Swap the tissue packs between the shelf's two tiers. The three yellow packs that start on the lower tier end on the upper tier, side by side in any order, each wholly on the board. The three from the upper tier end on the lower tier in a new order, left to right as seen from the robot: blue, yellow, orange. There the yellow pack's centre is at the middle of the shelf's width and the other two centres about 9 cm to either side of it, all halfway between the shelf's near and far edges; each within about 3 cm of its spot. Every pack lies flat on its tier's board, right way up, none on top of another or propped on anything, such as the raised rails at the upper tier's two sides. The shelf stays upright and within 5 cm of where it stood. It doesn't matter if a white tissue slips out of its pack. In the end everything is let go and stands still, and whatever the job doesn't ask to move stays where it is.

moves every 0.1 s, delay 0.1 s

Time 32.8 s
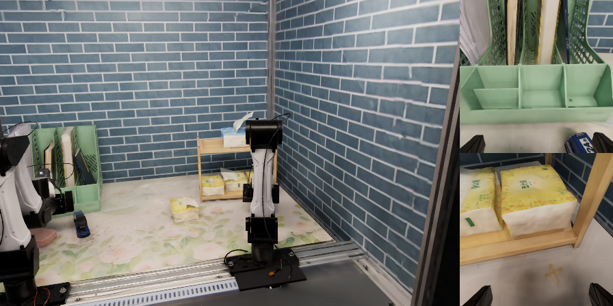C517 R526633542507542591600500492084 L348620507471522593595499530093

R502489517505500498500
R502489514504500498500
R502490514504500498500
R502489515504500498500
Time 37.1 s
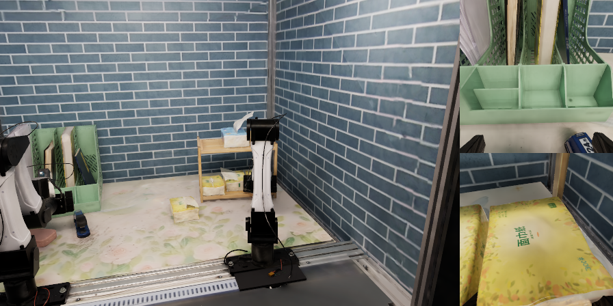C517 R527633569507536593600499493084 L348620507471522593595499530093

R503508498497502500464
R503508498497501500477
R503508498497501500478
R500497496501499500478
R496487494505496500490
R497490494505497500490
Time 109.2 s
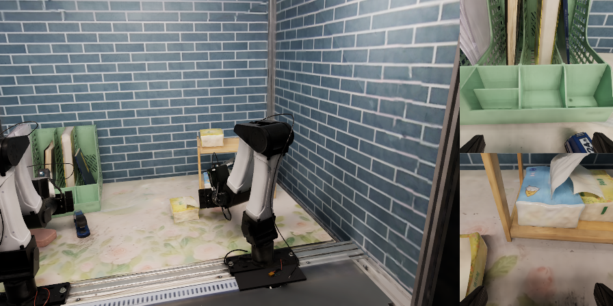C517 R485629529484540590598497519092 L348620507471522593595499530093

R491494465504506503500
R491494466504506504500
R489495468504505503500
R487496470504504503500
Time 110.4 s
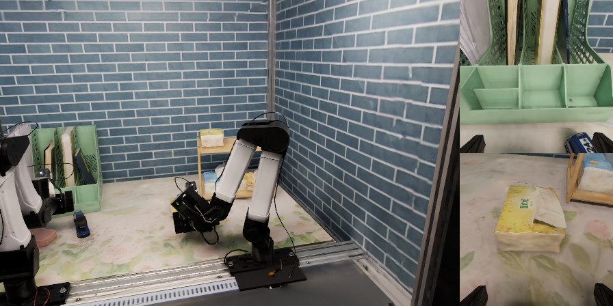C517 R466634497474539588595493531092 L348620507471522593595499530093

R487486511502501508500
R486486513502501507500
R485487513502500507500
R484486510502499507500
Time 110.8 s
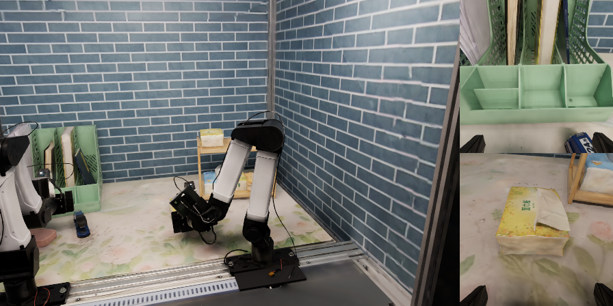C517 R465634499474539588595494531092 L348620507471522593595499530093

R487487509502500507500
R489487510502501506500
R491488511501501505500
R491488510502501505500
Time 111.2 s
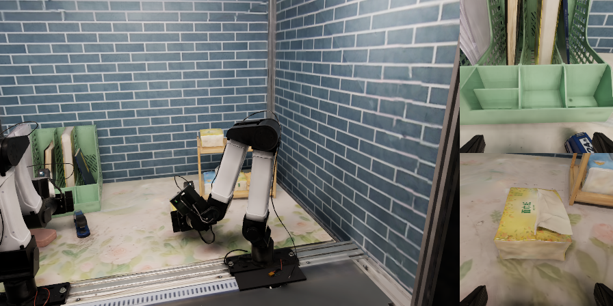C517 R464635501474540588595494530092 L348620507471522593595499530093

R490487507502501506500
R489487505502500506500
R489487504502500506500
R490486504502500506500
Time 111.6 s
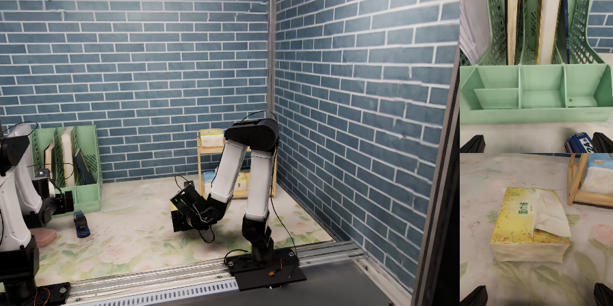C517 R464635502475540588595493530092 L348620507471522593595499530093

R490486504502501506500
R492488504502501506500
R495491503501501504500
R499495502
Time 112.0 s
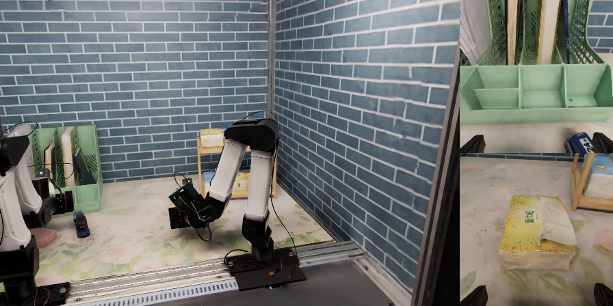C517 R462633503474538589595496530092 L348620507471522593595499530093

R500497501
R500498500
hold
hold
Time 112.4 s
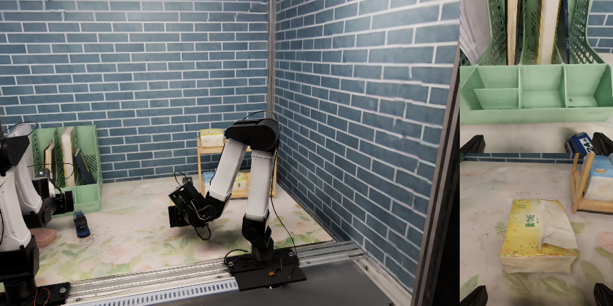C517 R461632503473537589595498530092 L348620507471522593595499530093

hold
hold
hold
hold
hold
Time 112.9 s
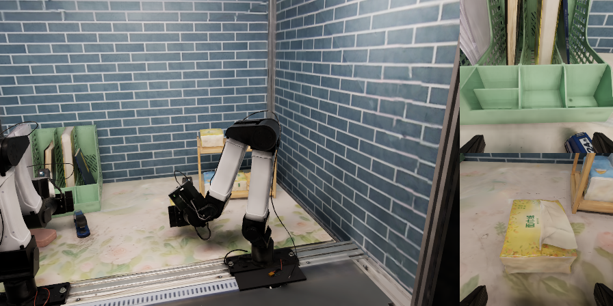C517 R461632503473537589595498530092 L348620507471522593595499530093

hold
hold
hold
R494502506501499503500
R488505511501498505500
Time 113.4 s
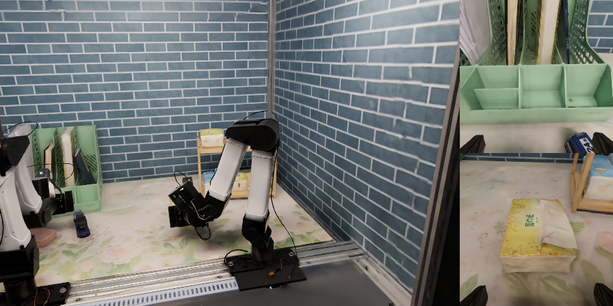C517 R461632504474538589596498529092 L348620507471522593595499530093

R487514518501498504500
R486519522500497503500
R486517522500497502500
R485512520500496502500
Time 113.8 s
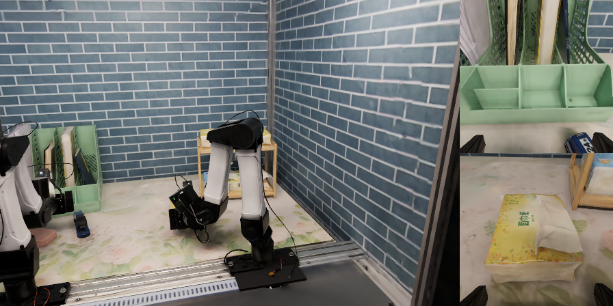C517 R461637508476538589596497527092 L348620507471522593595499530093

R485507519500496502500
R487506519500496501500
R491505512500496501500
R493506509500496500500
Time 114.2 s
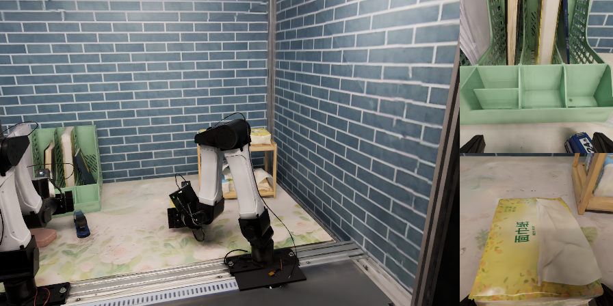C517 R458640516477538589597499526092 L348620507471522593595499530093

R495507507499497499500
R497506506
R498504503500498500500
R499505500499498499462
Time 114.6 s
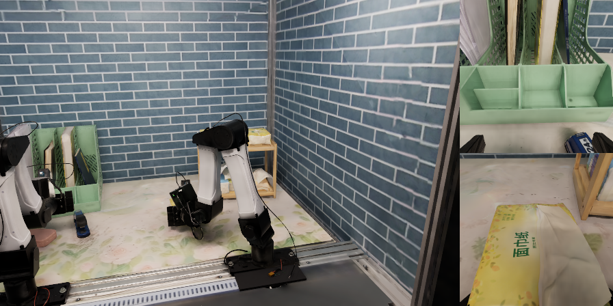C517 R457640519476538590597499526092 L348620507471522593595499530093

R499506499499498499462
R500506499499497498475
R499506499499497498477
R499506499499498498477
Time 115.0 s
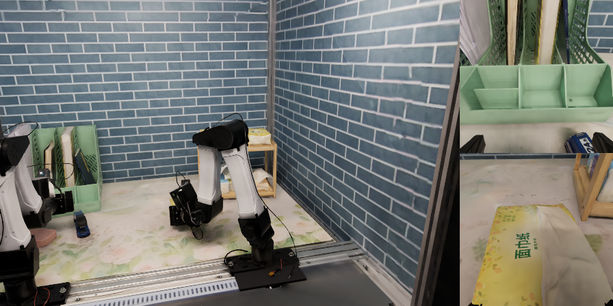C517 R457640519476538590597500526077 L348620507471522593595499530093

R500506498499498499477
R500506498
R500506498
R503499495500499498490
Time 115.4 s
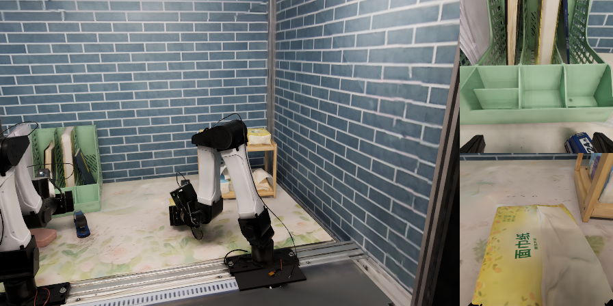C517 R457640519476537590596500526077 L348620507471522593595499530093

R506493492501500498490
R505493493
R504493495500500499490
R500493497
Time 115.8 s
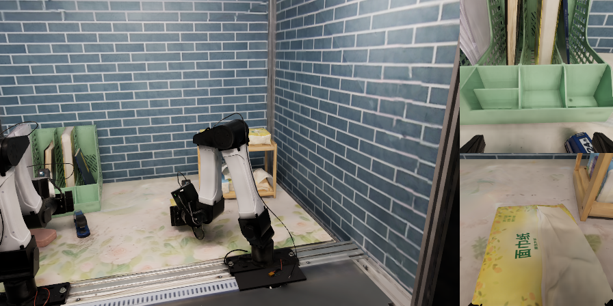C517 R458640519475537590596499527077 L348620507471522593595499530093

R500493497
R500494497
R500494498
R499494498
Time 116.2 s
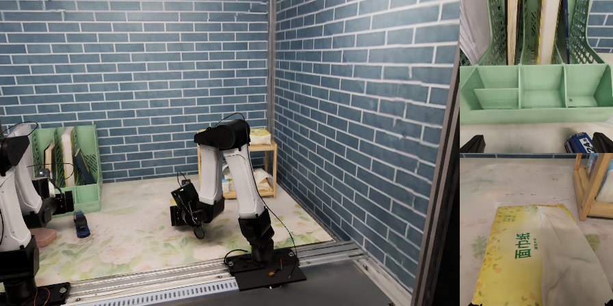C517 R458640519476538589596498527077 L348620507471522593595499530093

R499494498
R499494498
R500494499
R501495500
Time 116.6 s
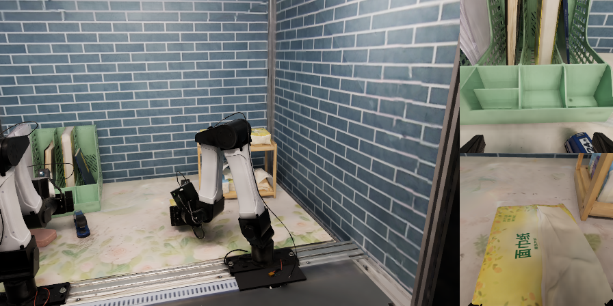C517 R458640518475538589596498528077 L348620507471522593595499530093

R501496501
R501497501
R501497501
R501498501
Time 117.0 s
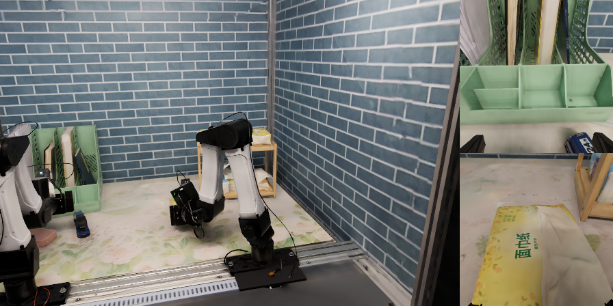C517 R458639518475538589596498528077 L348620507471522593595499530093

R500498501
R500498501
R499498501
R499498501
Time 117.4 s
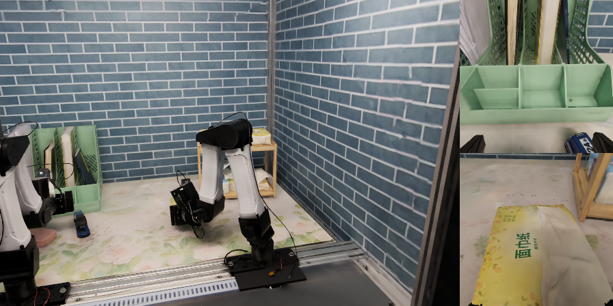C517 R458639518476538589596498527077 L348620507471522593595499530093

R499498501
hold
hold
hold
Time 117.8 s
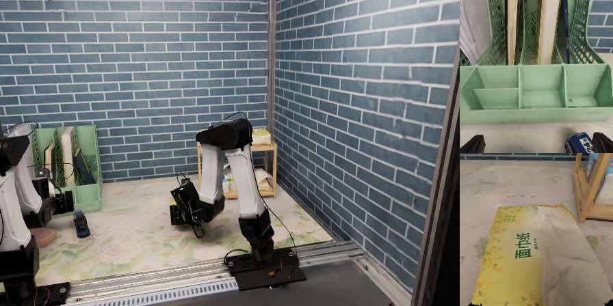C517 R458639518476537590596498527077 L348620507471522593595499530093

hold
hold
R509499499498500498490
R519498498496499496490
R531493497495500494490
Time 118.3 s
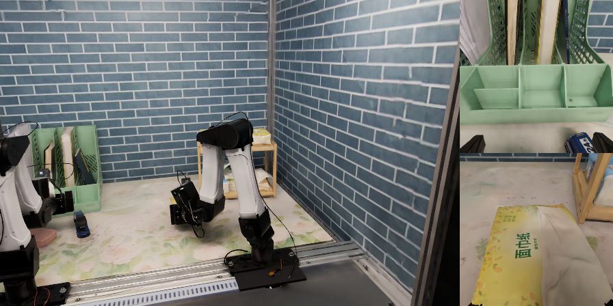C517 R458638518475537590596499527077 L348620507471522593595499530093

R538492496494501492490
R531498495494500492490
R533499493493499490490
R536499492491499489490
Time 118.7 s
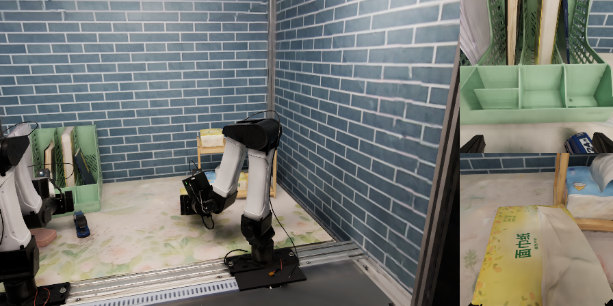C517 R468629518478536591597500524077 L348620507471522593595499530093

R540487493492500490490
R539478494492500492490
R539476494491499491490
R539474494490498491490
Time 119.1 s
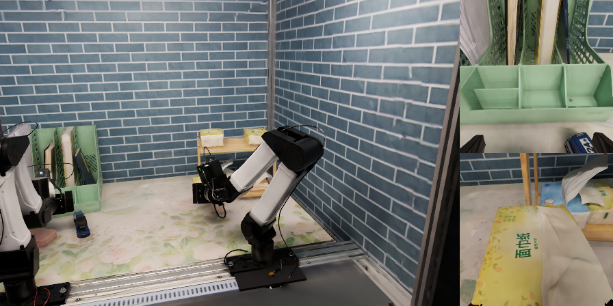C517 R480618518481535592598502519077 L348620507471522593595499530093

R535466495491498492490
R532462495492497493490
R528459497493496494490
R526456500494495495490
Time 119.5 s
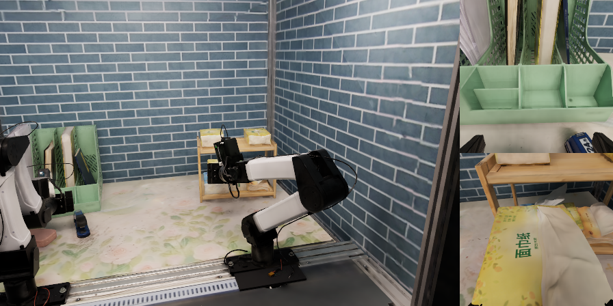C517 R492603519486534593599502514077 L348620507471522593595499530093

R522459511493496496490
R518461522493496496490
R512467534496496498490
R507473542498496499490
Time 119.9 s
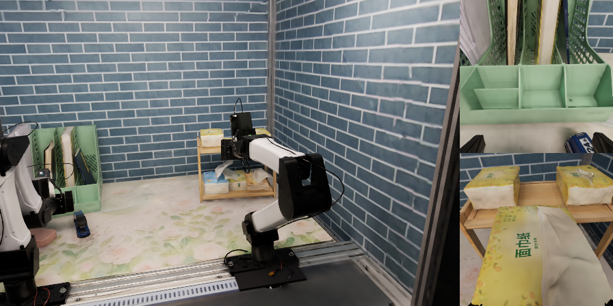C517 R505584523492533594600501508077 L348620507471522593595499530093

R499484544500495500490
R493485546503494501490
R491485545505495501490
R491485546506496501490
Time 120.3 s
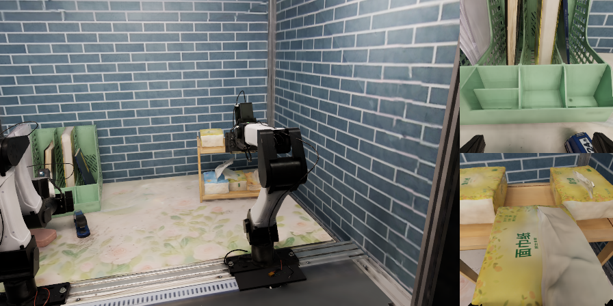C517 R508583538495541591600500506077 L348620507471522593595499530093

R491487547506496501490
R492488541505497501490
R493491539504497501490
R494491538504497501490
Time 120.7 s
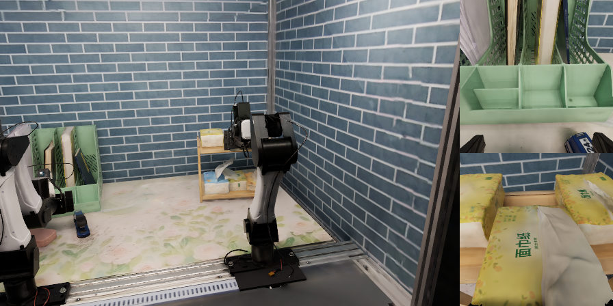C517 R506585550494541591600499507077 L348620507471522593595499530093

R495490530504497501490
R495492528504497501490
R495493525503497501490
R495494526503497501490
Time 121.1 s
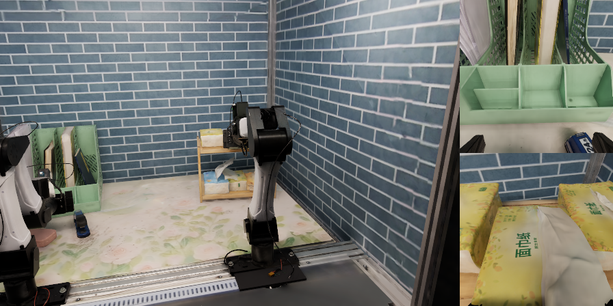C517 R506585558494540591600499506077 L348620507471522593595499530093

R496494521502497501490
R496495518502497501490
R496495516502497501490
R495495517502497501490
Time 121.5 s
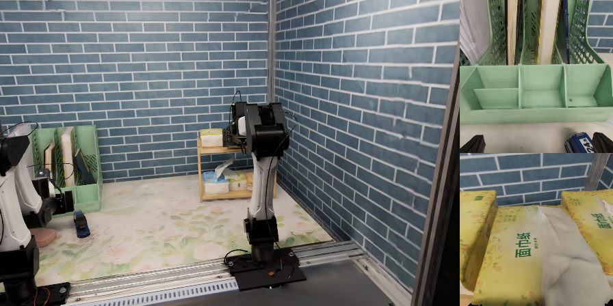C517 R505585563494540592600500506077 L348620507471522593595499530093

R495496516502497501490
R496499512502498501490
R496501508
R496502506
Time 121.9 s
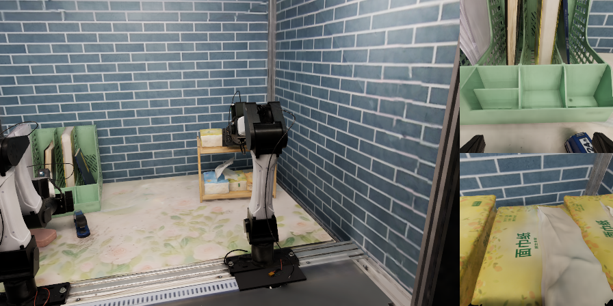C517 R504585566494539592600500506077 L348620507471522593595499530093

R496503505
R497505504
R497506504
R497507504
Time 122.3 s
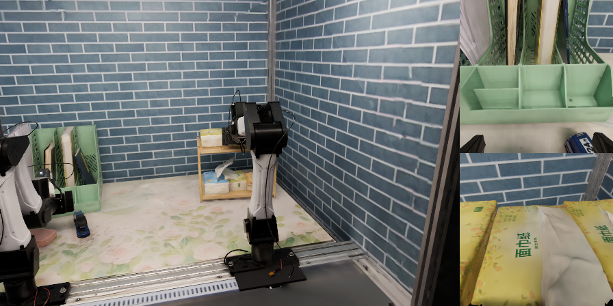C517 R504584566494537593600500506077 L348620507471522593595499530093

R497506504
R497506504
R498506503
R497504502
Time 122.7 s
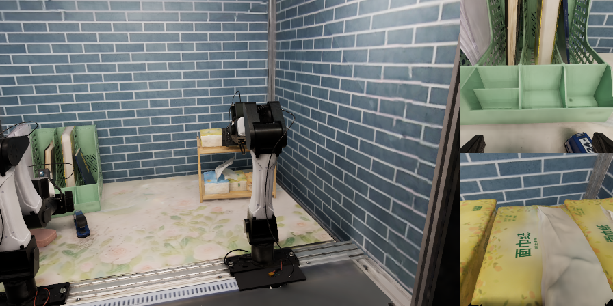C517 R504585567494537593600500507077 L348620507471522593595499530093

R498501501
hold
hold
hold
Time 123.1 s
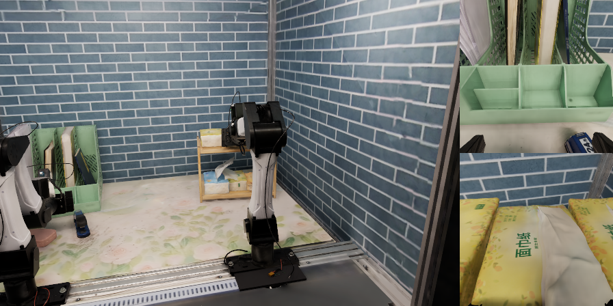C517 R503586567492537592600501508077 L348620507471522593595499530093

hold
hold
R501501500499500499516
R501501500499500499516
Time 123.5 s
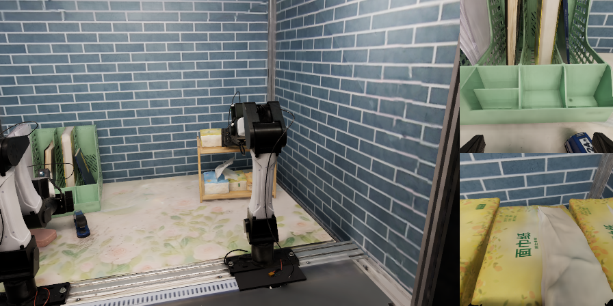C517 R503586567492537592600501508077 L348620507471522593595499530093

R501501500499500499514
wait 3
R497493496501500500500
R494486492503500500500
R495487485
R499488479502501501500
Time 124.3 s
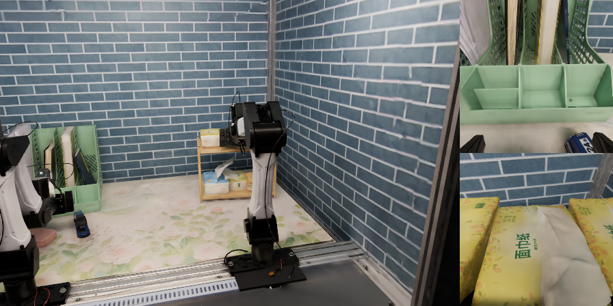C517 R503585567492537593600500509092 L348620507471522593595499530093

R500491471
R502499468498501500500
R503501464496501500500
R503498462495501500500
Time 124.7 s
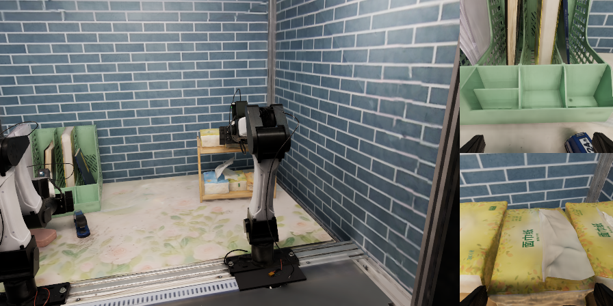C517 R504581561491534593600500509092 L348620507471522593595499530093

R505496460496502500500
R506496463497502500500
R507501467496503500500
R505506476496503500500
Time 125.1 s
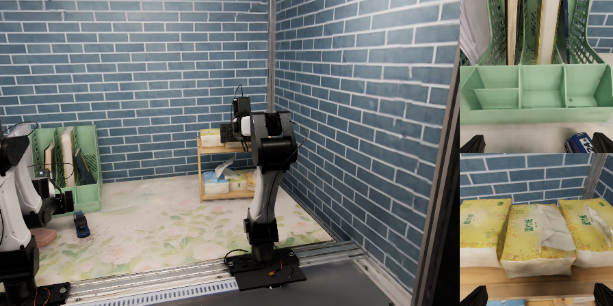C517 R505577551491534594600500509092 L348620507471522593595499530093

R504508479496502500500
R503508481496502500500
R502505482497501500500
R501503483
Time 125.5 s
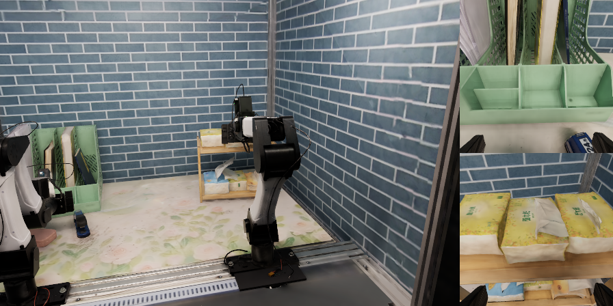C517 R506577546492535593600500508092 L348620507471522593595499530093

R501504484
R501505485
R500508488
R500511491497500500500
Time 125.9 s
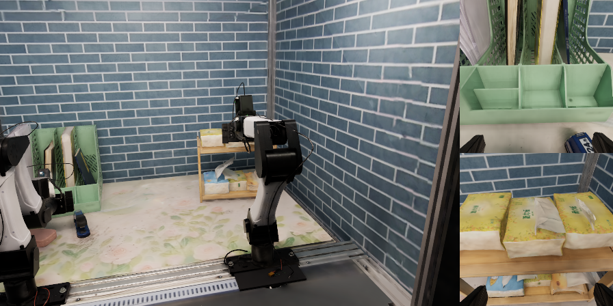C517 R507575543492535593600500508092 L348620507471522593595499530093

R500511493497500500500
R500509493
R500507494
R500506494
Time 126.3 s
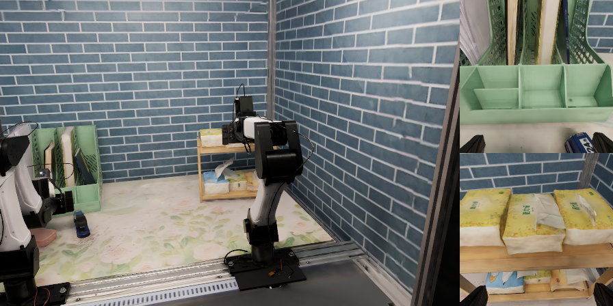C517 R507576542492536593600499508092 L348620507471522593595499530093

R500506494
R500506494
R500505495
R499502497
R499501498
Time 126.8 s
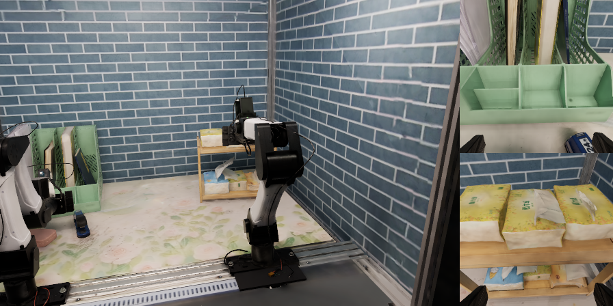C517 R507578541492537593600499508092 L348620507471522593595499530093

hold
hold
hold
hold
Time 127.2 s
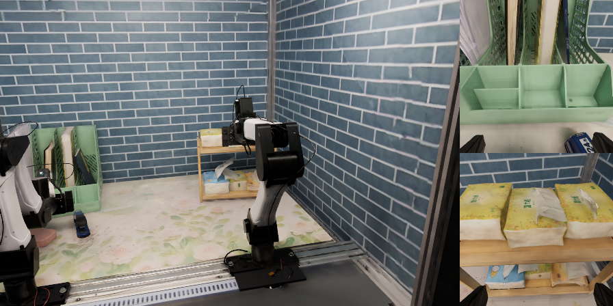C517 R507578541492538592600500509092 L348620507471522593595499530093

hold
hold
hold
hold
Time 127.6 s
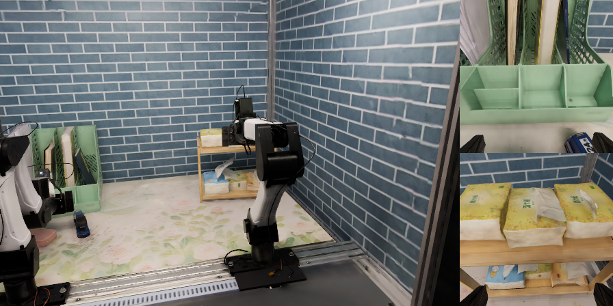C517 R507578541492538592600500508092 L348620507471522593595499530093

hold
hold
hold
hold
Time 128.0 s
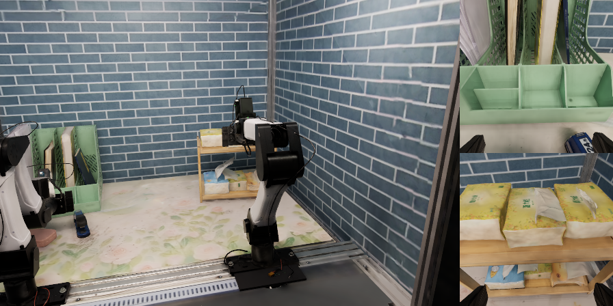C517 R507578541492538592600500508092 L348620507471522593595499530093

hold
hold
hold
hold
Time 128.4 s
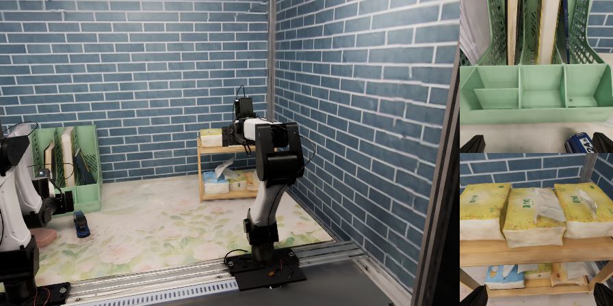C517 R507578541492538592600500508092 L348620507471522593595499530093

done
